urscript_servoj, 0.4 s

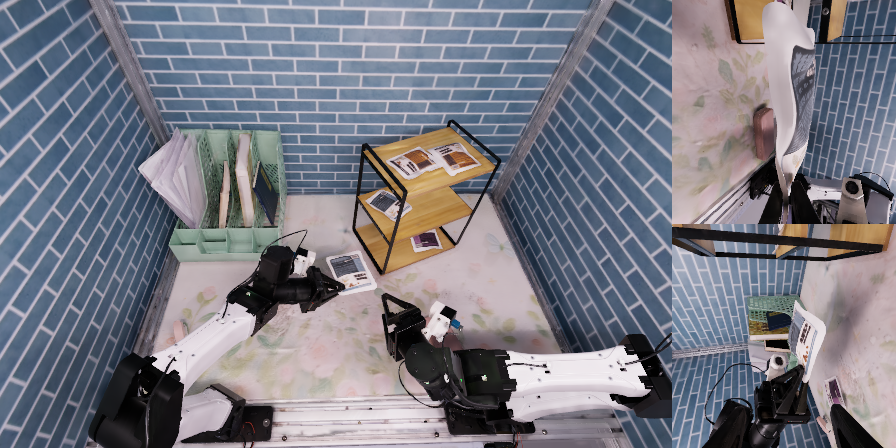R joints 85 57 37 -8 59 113, 169 -52 246, 90 37 -23, -21 -10 -97, 61. L joints -28 70 39 -1 41 -69, 249 46 191, 26 -88 -40, 12 -38 92, 5. Camera -141 80 898, 64 -4 -77, -3 -100 2
servoj([1.4854, 0.9880, 0.6529, -0.1458, 1.0378, 1.9759]) # right
rq_move(80) # right
servoj([-0.4868, 1.2218, 0.6810, -0.0131, 0.7164, -1.1976]) # left
rq_move(241) # left

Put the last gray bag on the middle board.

servoj([1.4854, 0.9880, 0.6572, -0.1468, 1.0379, 1.9761]) # right
rq_move(78) # right
servoj([-0.5051, 1.2140, 0.7469, -0.0892, 0.7775, -1.1794]) # left
rq_move(255) # left
